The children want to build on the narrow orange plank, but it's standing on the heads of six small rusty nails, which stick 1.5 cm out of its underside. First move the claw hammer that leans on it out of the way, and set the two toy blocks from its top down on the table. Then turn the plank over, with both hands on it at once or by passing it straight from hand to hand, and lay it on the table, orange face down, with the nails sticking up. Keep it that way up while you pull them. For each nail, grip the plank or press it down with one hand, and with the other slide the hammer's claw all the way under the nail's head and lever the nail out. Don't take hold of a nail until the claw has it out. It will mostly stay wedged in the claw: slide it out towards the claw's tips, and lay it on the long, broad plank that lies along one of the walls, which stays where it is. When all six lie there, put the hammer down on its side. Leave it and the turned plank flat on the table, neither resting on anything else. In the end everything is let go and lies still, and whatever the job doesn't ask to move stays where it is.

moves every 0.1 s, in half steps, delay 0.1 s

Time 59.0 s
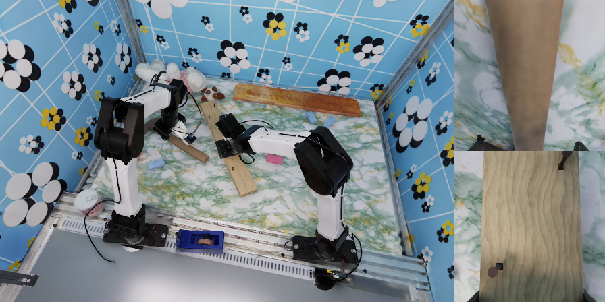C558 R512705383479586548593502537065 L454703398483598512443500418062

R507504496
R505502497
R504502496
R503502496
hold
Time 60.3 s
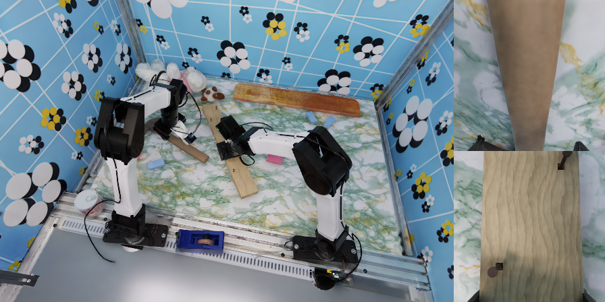C558 R513708382482587546593500536065 L454703398483598512444500417062

R494518510 L485498514
R492512511 L488494517
R494510510 L490492521
R497508508 L489490523
R498506505501500502521 L493502521
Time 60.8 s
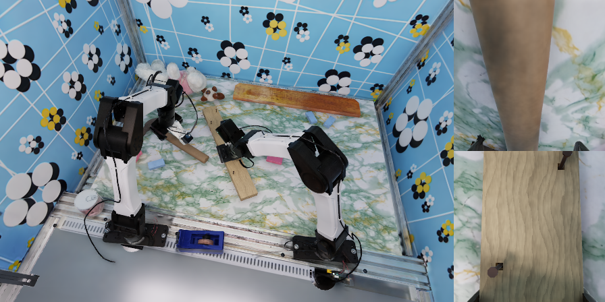C558 R513711382482587546593500536065 L450704399482598510444499417062

R498506505501500502521 L497512517
R499476503501500502516 L502522513
R506452495 L502528508
R508436489494500496500 L502528504
R517414503494500496500 L500524504
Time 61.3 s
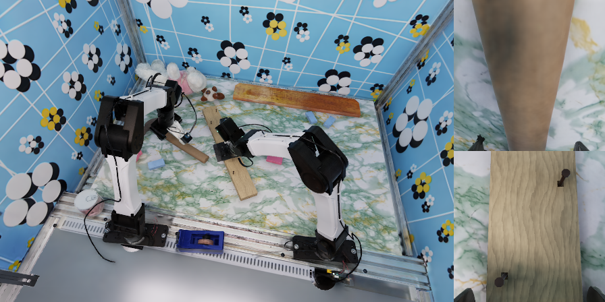C558 R512708384480585549593501536085 L450708401483598511444500417062

R529412513494500496500 L501520506
R534434510492498493500 L500516504
R554466523489498492500 L502514504
R561490532487496491500 L501512502
R563500542487494491500 L501510502
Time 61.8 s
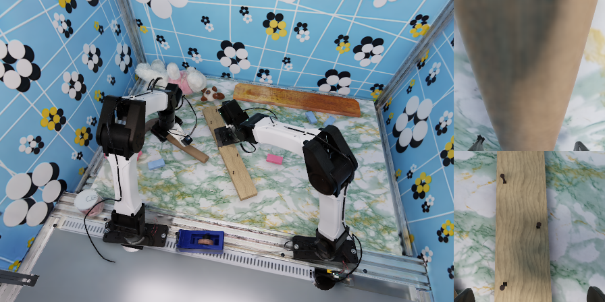C558 R514693391480583553594502534085 L450711401483598512444500417062

R559502551488492493500 L500510500
R552512550486490494500 L500508500
R545528542483488493500 L500508500
R534536519482488491500 L500506500
R528534511483488493500 L500506500
